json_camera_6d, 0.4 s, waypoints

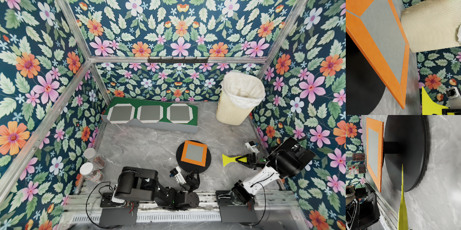R 367 255 815, -88 6 48, 42 57 70, 7. L 117 309 785, 45 -56 70, 38 -59 -71, 45. Camera 898, 1 -64 -77
{"right": {"position": [0.367, 0.255, 0.815], "rotation": [0.228, -0.817, 0.530, 0.423, 0.573, 0.702], "gripper": 0.007}, "left": {"position": [0.117, 0.309, 0.785], "rotation": [-0.809, -0.586, 0.047, 0.383, -0.587, -0.714], "gripper": 0.045}}

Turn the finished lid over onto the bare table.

{"right": {"position": [0.361, 0.252, 0.804], "rotation": [0.232, -0.784, 0.575, 0.373, 0.618, 0.692], "gripper": 0.000}, "left": {"position": [0.120, 0.315, 0.794], "rotation": [-0.910, -0.353, 0.219, 0.087, -0.677, -0.731], "gripper": 0.046}}
